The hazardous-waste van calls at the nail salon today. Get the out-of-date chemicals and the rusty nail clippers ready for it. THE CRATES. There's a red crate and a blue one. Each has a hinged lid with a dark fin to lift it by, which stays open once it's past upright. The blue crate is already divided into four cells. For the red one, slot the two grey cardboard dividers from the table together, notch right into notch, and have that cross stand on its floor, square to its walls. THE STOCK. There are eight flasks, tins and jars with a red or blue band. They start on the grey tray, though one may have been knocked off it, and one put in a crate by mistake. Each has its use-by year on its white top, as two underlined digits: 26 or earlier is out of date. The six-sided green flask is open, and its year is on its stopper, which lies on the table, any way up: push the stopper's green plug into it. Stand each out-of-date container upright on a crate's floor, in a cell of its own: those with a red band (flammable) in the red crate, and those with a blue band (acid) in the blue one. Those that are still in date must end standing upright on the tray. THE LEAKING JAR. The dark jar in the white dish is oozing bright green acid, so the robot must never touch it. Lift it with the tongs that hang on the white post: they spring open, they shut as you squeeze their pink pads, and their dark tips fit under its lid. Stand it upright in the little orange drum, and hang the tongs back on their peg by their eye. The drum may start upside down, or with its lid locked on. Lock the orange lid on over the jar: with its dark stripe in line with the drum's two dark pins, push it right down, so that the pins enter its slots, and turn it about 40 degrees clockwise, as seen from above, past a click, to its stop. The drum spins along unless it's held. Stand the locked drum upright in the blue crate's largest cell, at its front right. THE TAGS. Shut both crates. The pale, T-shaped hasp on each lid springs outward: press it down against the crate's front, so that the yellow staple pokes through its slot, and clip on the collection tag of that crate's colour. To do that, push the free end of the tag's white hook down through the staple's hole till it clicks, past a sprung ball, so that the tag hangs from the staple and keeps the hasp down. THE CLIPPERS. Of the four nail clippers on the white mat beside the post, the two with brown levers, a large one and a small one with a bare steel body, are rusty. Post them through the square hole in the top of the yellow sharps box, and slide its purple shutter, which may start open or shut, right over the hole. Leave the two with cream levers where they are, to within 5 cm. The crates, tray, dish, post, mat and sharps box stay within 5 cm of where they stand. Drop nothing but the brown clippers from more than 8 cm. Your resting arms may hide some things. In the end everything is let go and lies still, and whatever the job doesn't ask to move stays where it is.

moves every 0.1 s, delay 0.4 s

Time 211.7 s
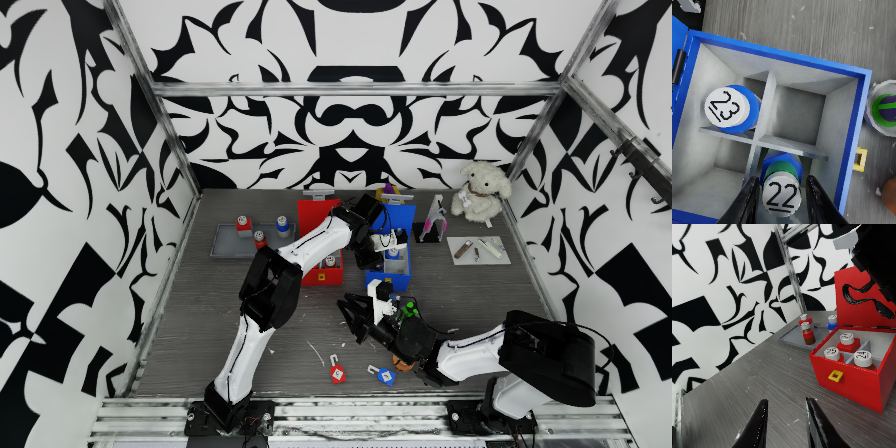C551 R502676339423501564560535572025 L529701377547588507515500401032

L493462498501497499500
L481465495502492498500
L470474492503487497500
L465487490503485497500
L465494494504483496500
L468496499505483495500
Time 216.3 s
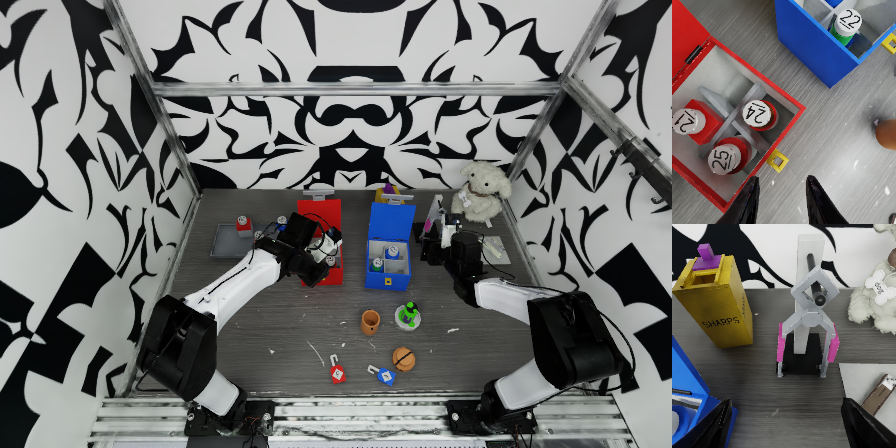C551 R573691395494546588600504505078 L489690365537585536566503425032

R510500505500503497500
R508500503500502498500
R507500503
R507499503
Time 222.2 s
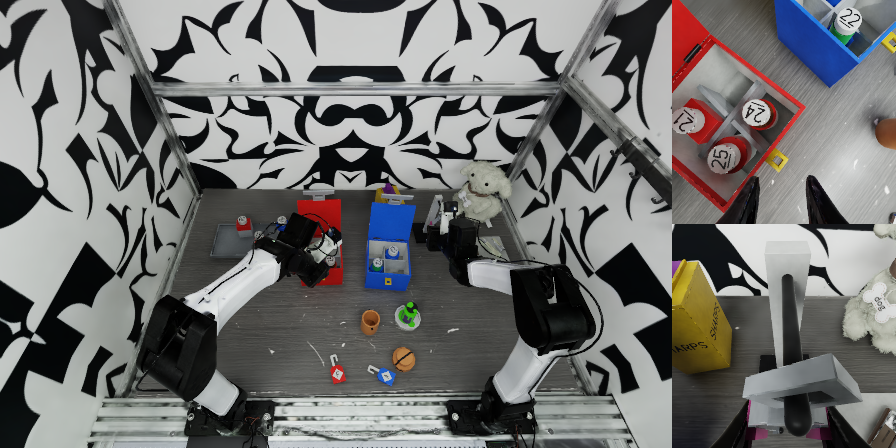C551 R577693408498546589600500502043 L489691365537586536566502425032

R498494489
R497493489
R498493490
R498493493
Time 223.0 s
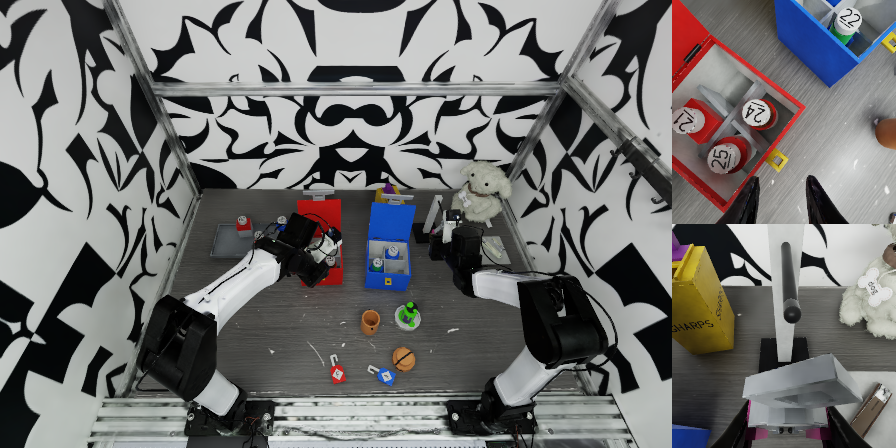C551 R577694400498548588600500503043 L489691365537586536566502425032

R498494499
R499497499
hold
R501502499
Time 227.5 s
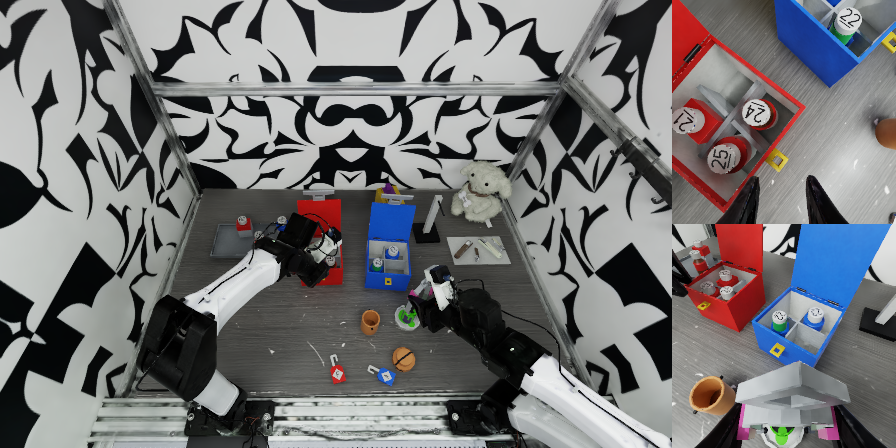C551 R550680346457548576587499549056 L489691365537586536566502425032

hold
hold
hold
hold
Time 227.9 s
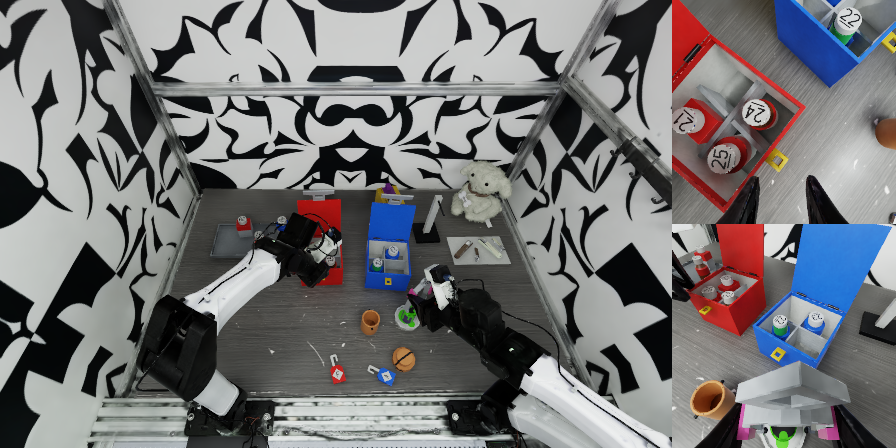C551 R550679346456546577587500549056 L489691365537586536566502425032

hold
R499504500
R498508499
R498511499
R499510500
R500507502
R500505502
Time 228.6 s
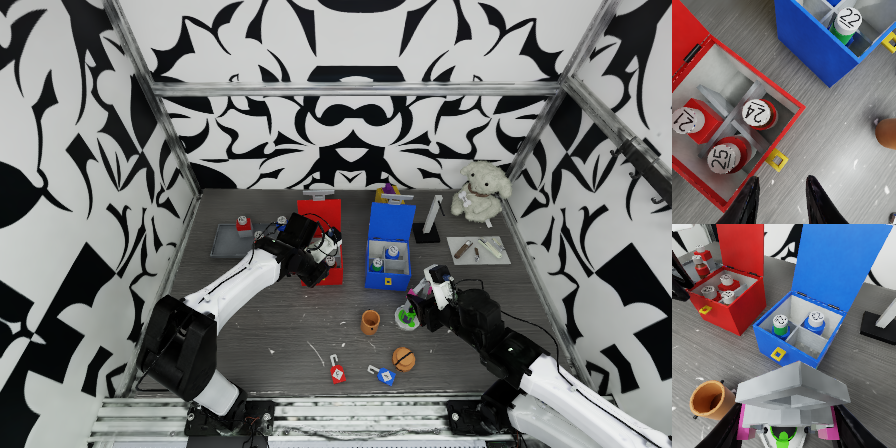C551 R550680346456547577587500549056 L489691365537586536566502425032

R499505502
R499505502
R499502502
hold
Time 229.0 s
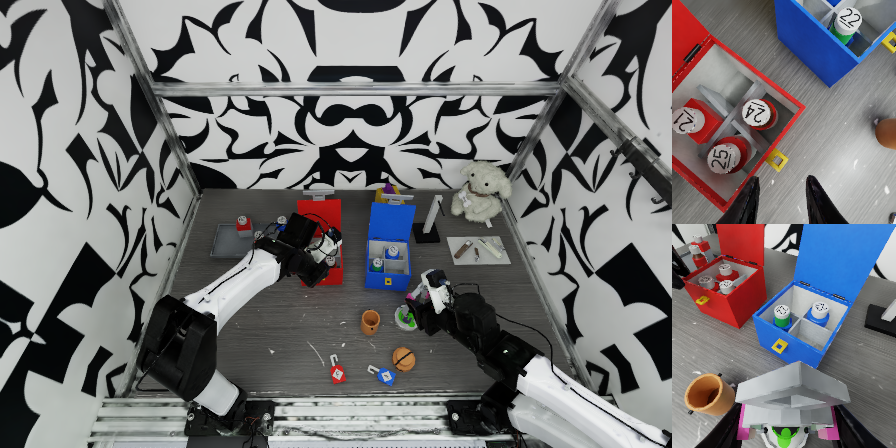C551 R549684346457548576587499550056 L489691365537586536566502425032

R500497501
R500498501
hold
R500499500500499500495
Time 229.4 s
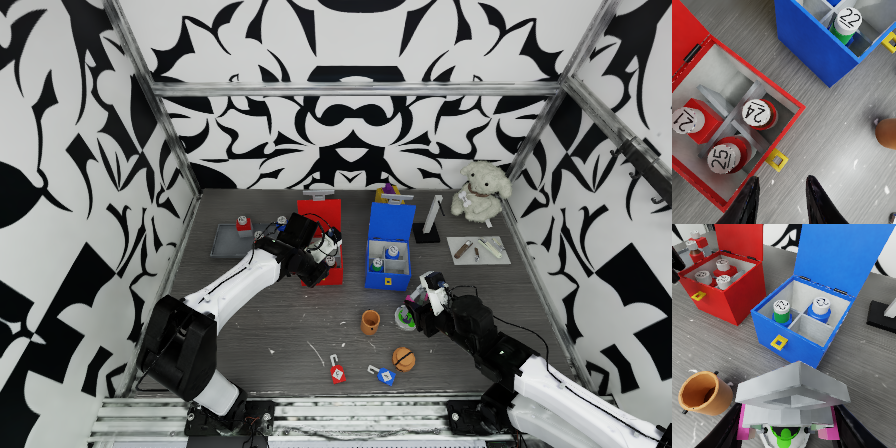C551 R549687346457548576587499549056 L489691365537586536566502425032

R500499500500499500495
R500500500499499500490
R499500499499499500490
R500501499499499499491
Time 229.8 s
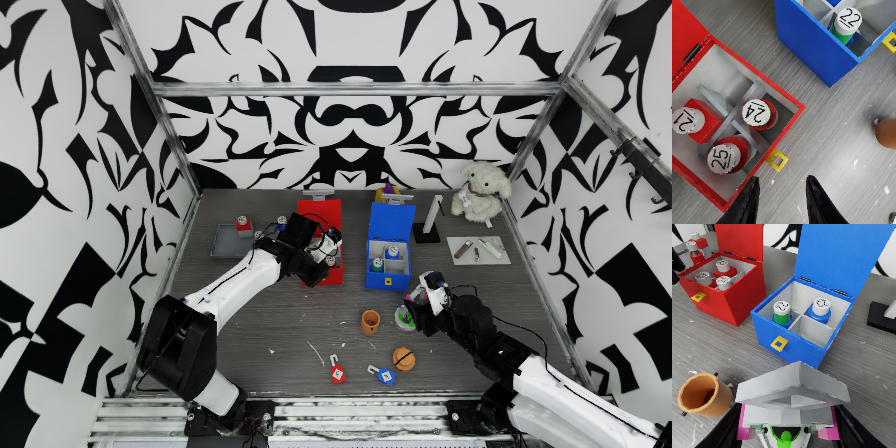C551 R549687346457548577587499549056 L489691365537586536566502425032

R500501499499500499494
R500501499499500499495
R500501499499500499495
R501501500499500499505
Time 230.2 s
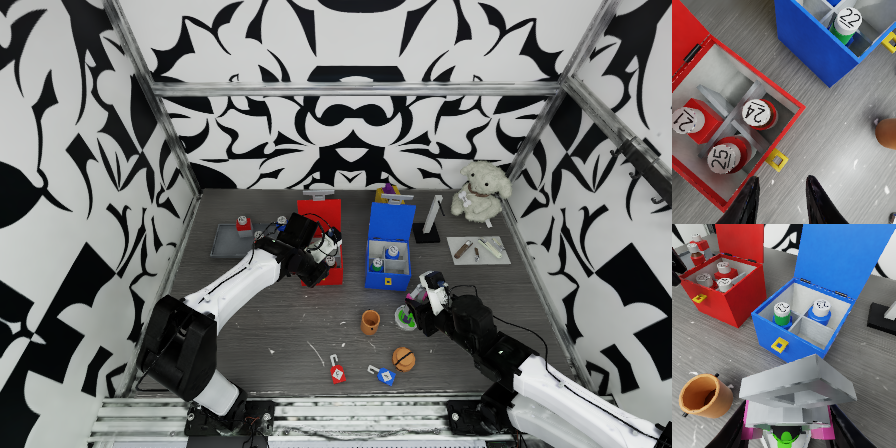C551 R549686346456547577587500550048 L489691365537586536566502425032

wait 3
R500494500
R500488500
R500473500
R499458501
R499445502503500502500
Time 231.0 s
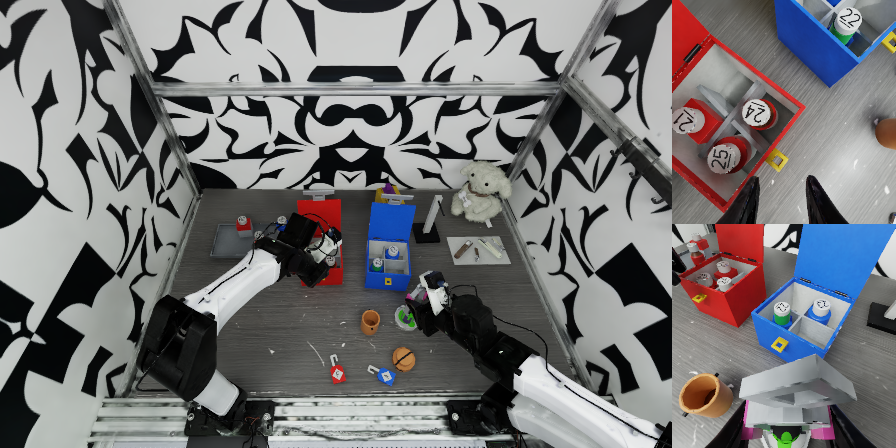C551 R549686346457548576587500550048 L489691365537586536566502425032

R499441502504500503500
R486458499503500502500
R472474497
R469488497
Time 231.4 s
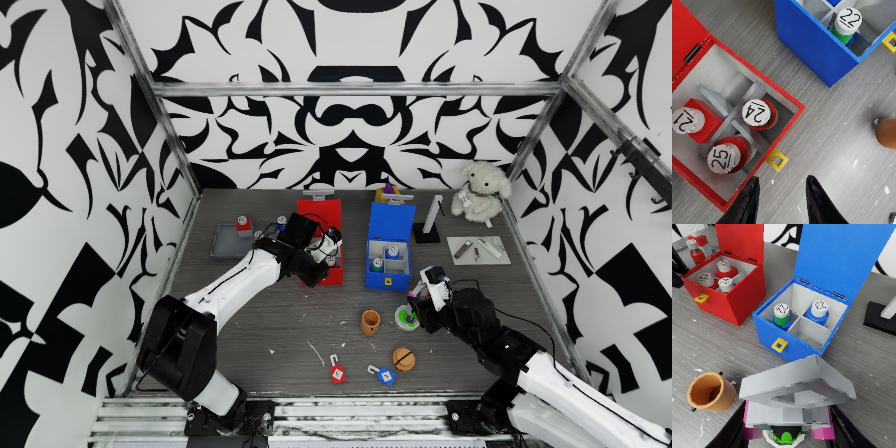C551 R549680346458551575587499550048 L489691365537586536566502425032

R467492500500503502500
R469488501502506503500
R472480503505507506500
R472480500506506507500
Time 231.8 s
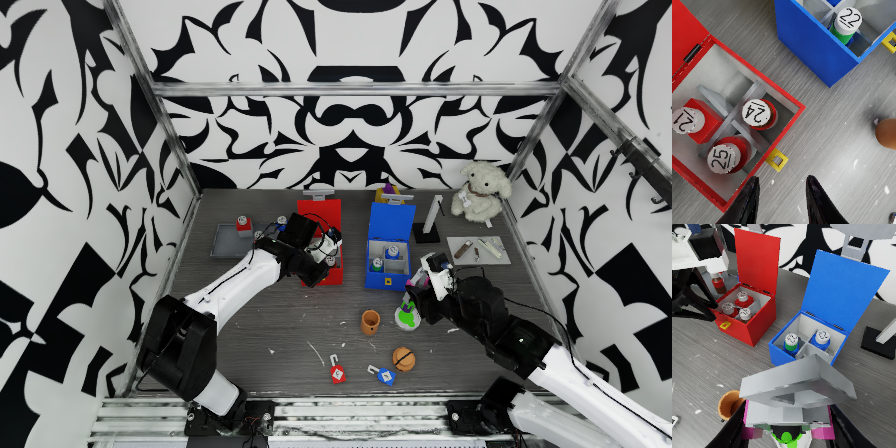C551 R543667344454548574584499554048 L488691365537586536566502425032

R478483501506507507500
R480483501506507508500
R481481501506506509500
R484480503506507509500
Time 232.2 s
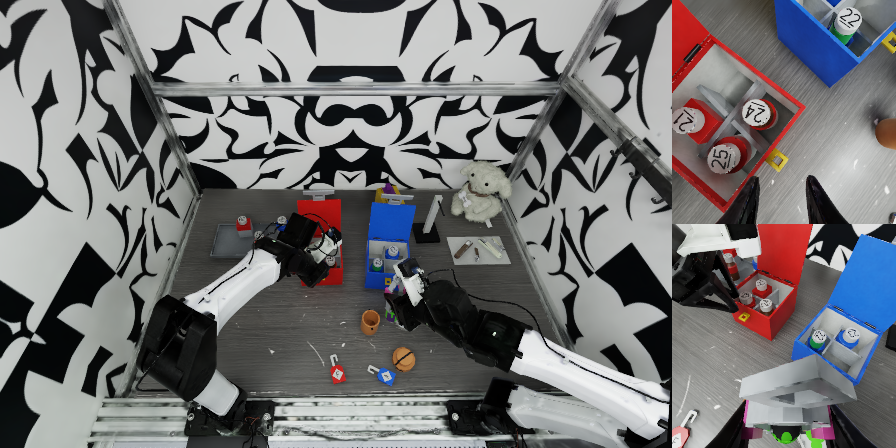C551 R532670342455554571583497555048 L488691365537586536566502425032

R486480505506506509500
R489483506505505509500
R491486506505505509500
R491488505505504508500
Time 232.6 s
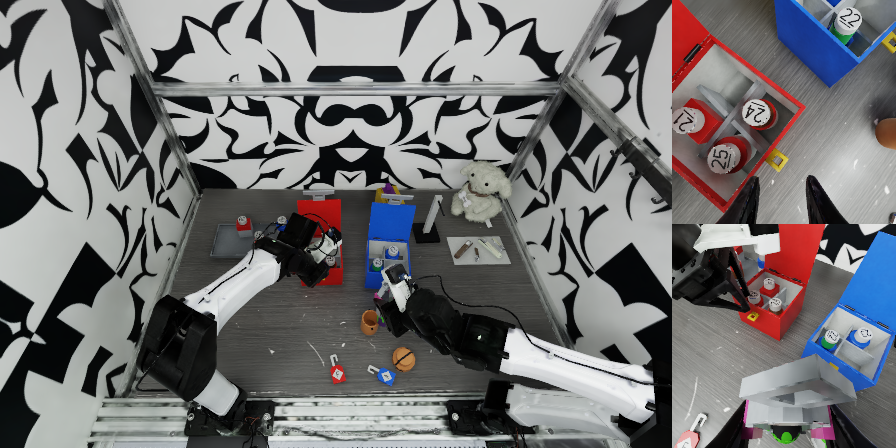C551 R526671339456554572584496554048 L488691365537586536566502425032

R491491504505504507500
R492493504504504507500
R494493504504504507500
R496492504504503506500
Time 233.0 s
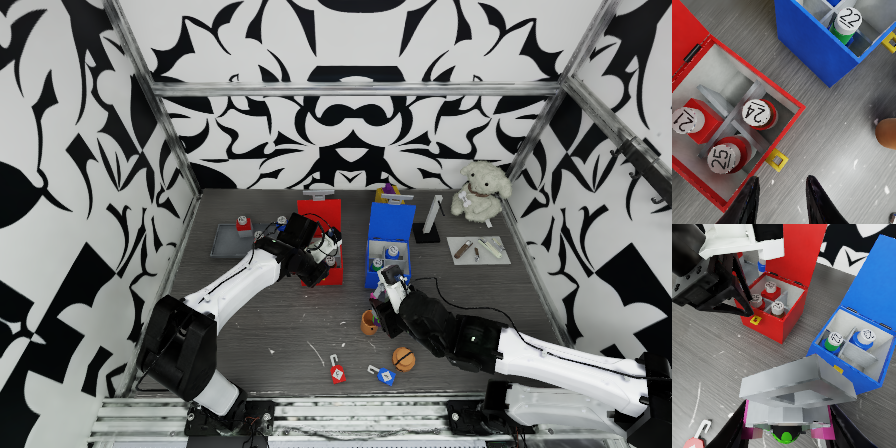C551 R524671339457553573585496553048 L488691365537586536566502425032

R497492504504503506500
R498493504504503505500
R498493504504503505500
R498494504504503505500
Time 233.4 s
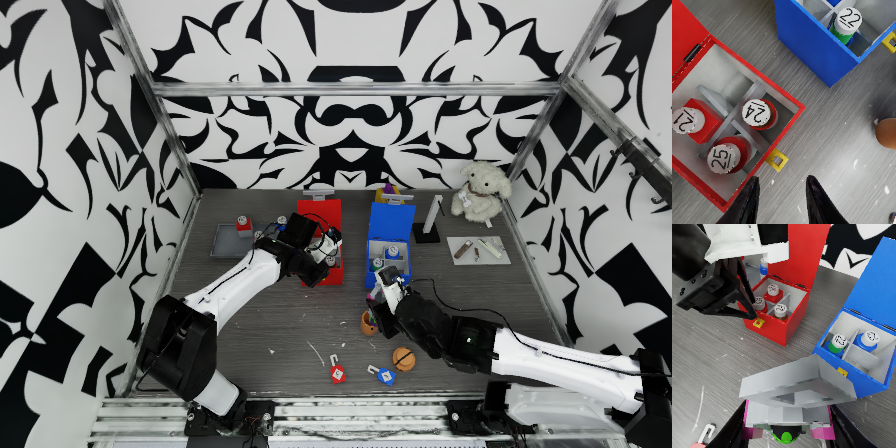C551 R522671339457552574585497552048 L488691365537586536566502425032

R498495503503502505500
R498495502502502504500
R499496501501501503500
R499497501
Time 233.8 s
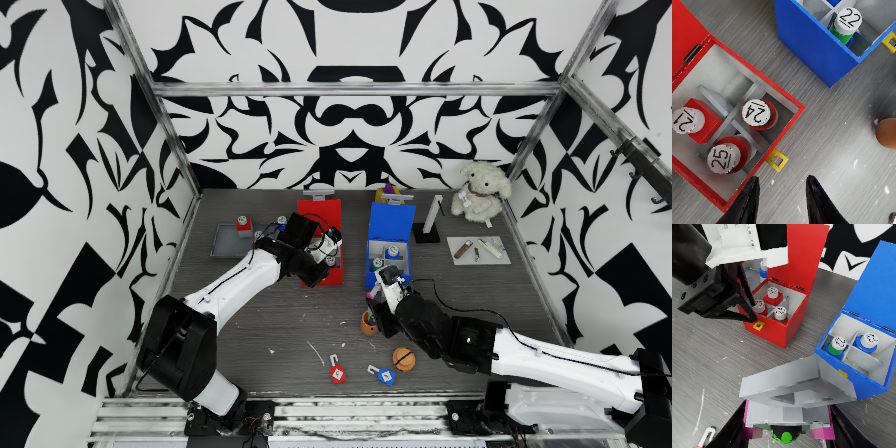C551 R522670339456550575586498552048 L488691365537586536566502425032

hold
hold
hold
hold
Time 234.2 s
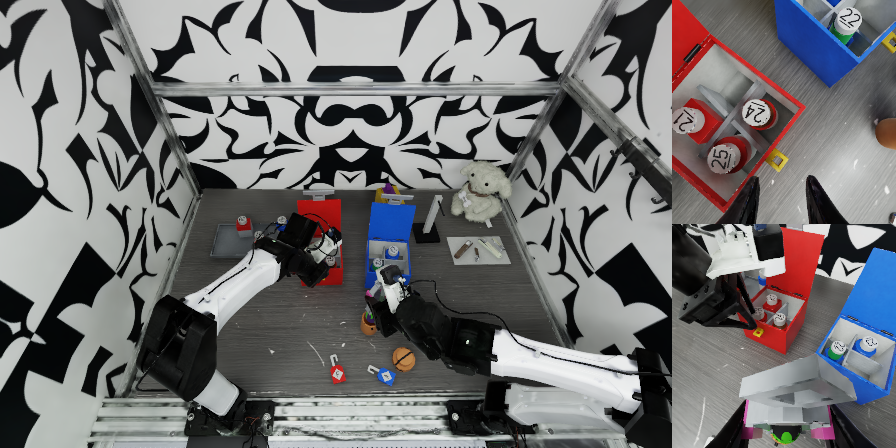C551 R522669340456547577587500550048 L488691365537586536566502425032

R501504500
R501507499
R500509499
R500506499
R499502500
hold
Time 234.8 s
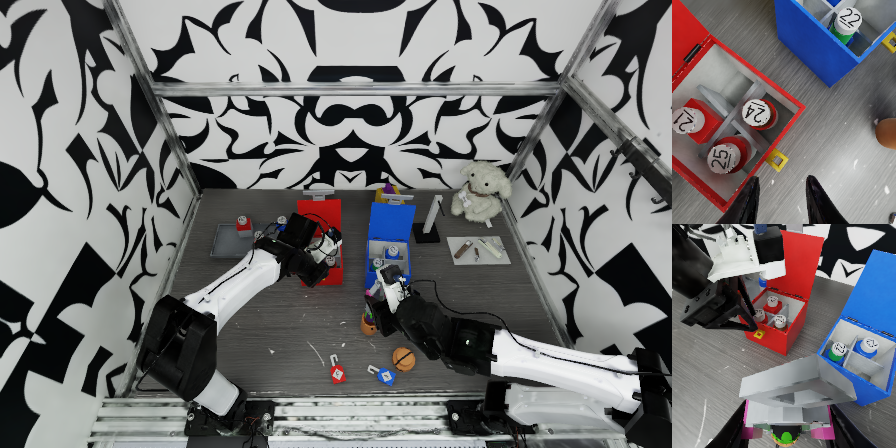C551 R522669340456547577587500550048 L488691365537586536566502425032

hold
hold
hold
hold
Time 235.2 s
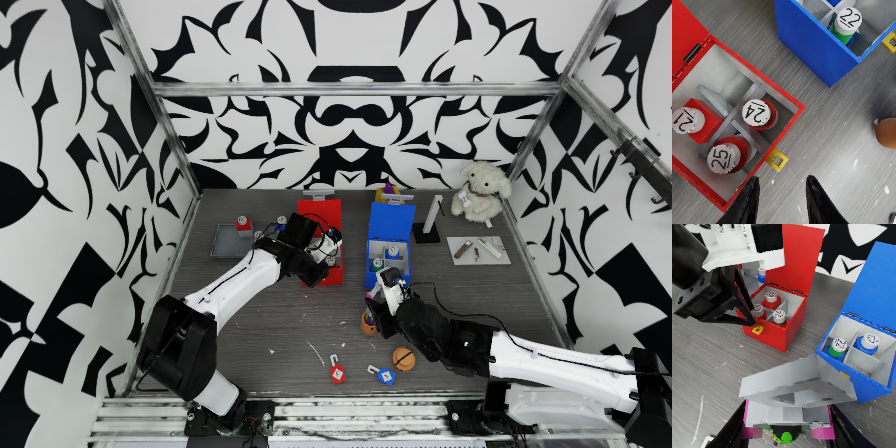C551 R522671339456547577587499550048 L488691365537586536566502425032

R499501500
R498501501
R498501501
R498502500
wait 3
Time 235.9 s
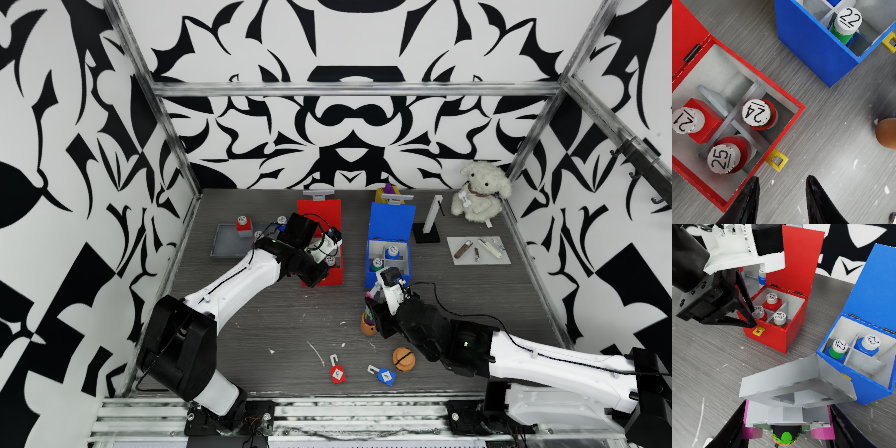C551 R522671340456547577587500550048 L488691365537586536566502425032

hold
R500500500
R500503500
R500506500
R500506499
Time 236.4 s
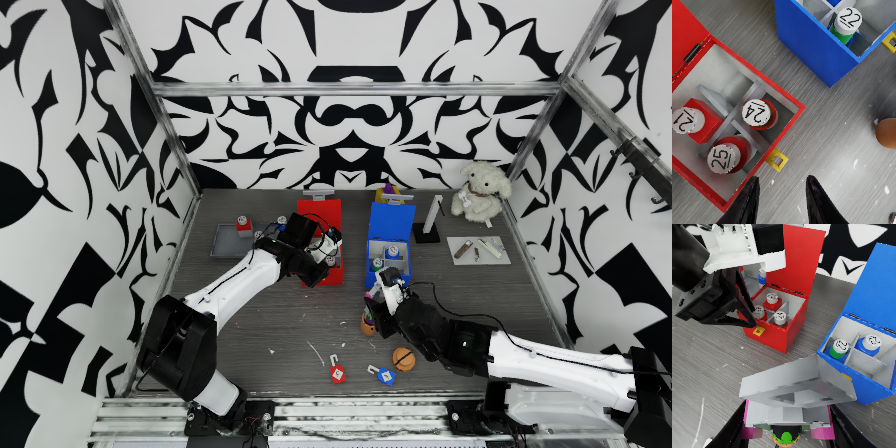C551 R521672340456547577587500550048 L488691365537586536566502425032

R500507499
R499507500
R499506500
R499504500
hold
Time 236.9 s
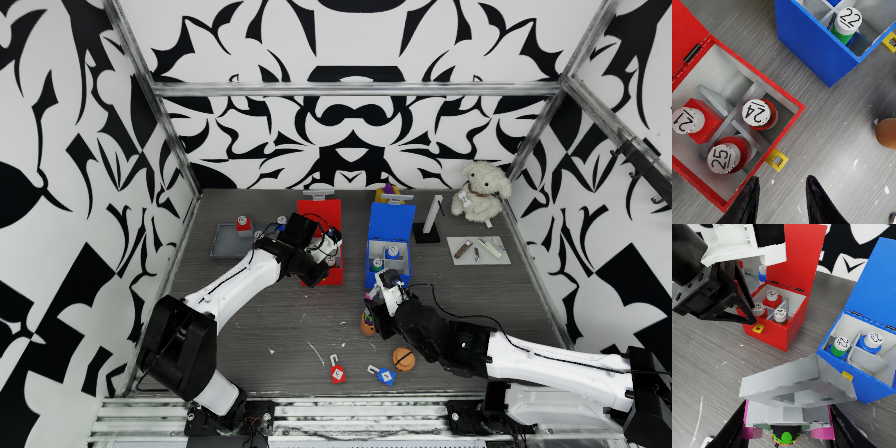C551 R522673340456547576587500550048 L488691365537586536566502425032

hold
hold
hold
hold
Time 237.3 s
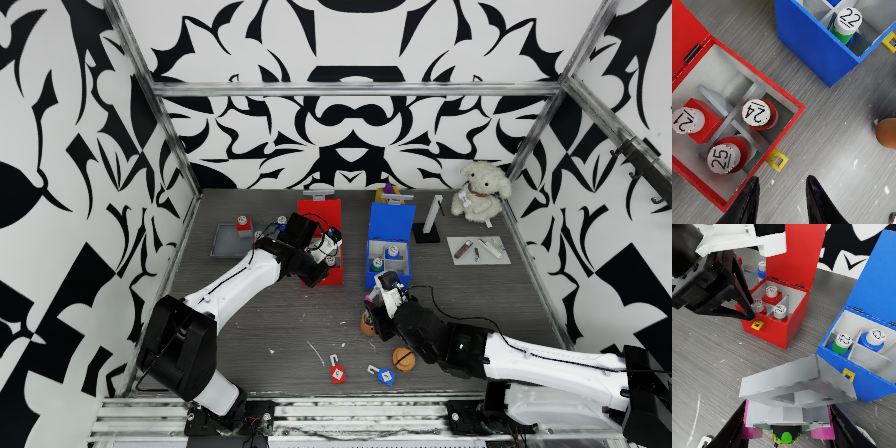C551 R522675340456547576587500550048 L488691365537586536566502425032

hold
R500507500
R500514500
R500519500
R499518501
R498512501
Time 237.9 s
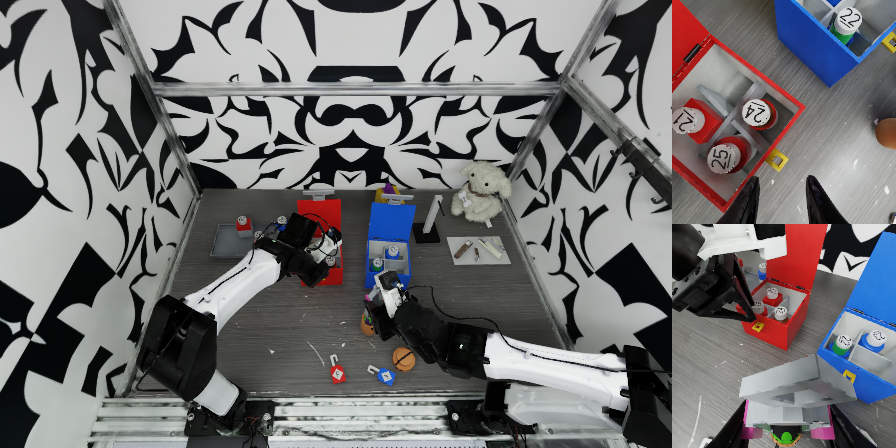C551 R521675340456547576586500550048 L488691365537586536566502425032

R497504501
R497502501
R498502502
R499506501
